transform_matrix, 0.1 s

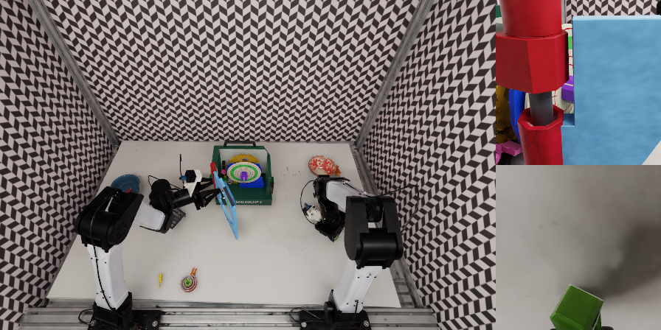R 261 -355 32, -22 -31 -93, 70 -71 8, 20. L 401 62 137, 41 -91 1, -91 -41 1, 42. Camera -109 -52 870, 64 0 -77, 0 -100 0
right matrix: 0.685 0.696 -0.215 0.261 0.628 -0.714 -0.310 -0.355 -0.369 0.077 -0.926 0.032; gripper: 0.020
left matrix: 0.004 -0.911 0.413 0.401 0.010 -0.413 -0.911 0.062 1.000 0.008 0.007 0.137; gripper: 0.042

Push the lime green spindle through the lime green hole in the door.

right matrix: 0.644 0.710 -0.285 0.244 0.644 -0.704 -0.300 -0.351 -0.413 0.010 -0.910 0.022; gripper: 0.000
left matrix: 0.003 -0.911 0.412 0.401 0.010 -0.412 -0.911 0.062 1.000 0.006 0.008 0.137; gripper: 0.000
